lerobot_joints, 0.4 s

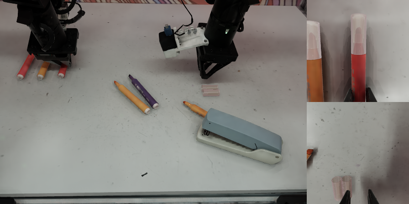R joints 28 105 71 -49 -2 -63, 311 -128 48, 9 10 -99, 100 1 9, 24. L joints -16 107 61 -25 -6 -15, 381 205 16, 35 -1 -94, 0 -100 1, 14. Camera -142 9 411, 70 -4 -71, -2 -100 3
{"right_j1.pos": 28.4, "right_j2.pos": 105.5, "right_j3.pos": 71.2, "right_j4.pos": -48.5, "right_j5.pos": -2.3, "right_j6.pos": -62.9, "right_grip.pos": 26, "left_j1.pos": -16.4, "left_j2.pos": 106.7, "left_j3.pos": 61.3, "left_j4.pos": -24.6, "left_j5.pos": -5.5, "left_j6.pos": -15.5, "left_grip.pos": 16}

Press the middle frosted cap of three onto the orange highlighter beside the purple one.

{"right_j1.pos": 28.0, "right_j2.pos": 106.0, "right_j3.pos": 70.9, "right_j4.pos": -51.3, "right_j5.pos": 0.4, "right_j6.pos": -63.6, "right_grip.pos": 26, "left_j1.pos": -16.7, "left_j2.pos": 106.6, "left_j3.pos": 61.2, "left_j4.pos": -25.5, "left_j5.pos": -6.1, "left_j6.pos": -15.3, "left_grip.pos": 0}
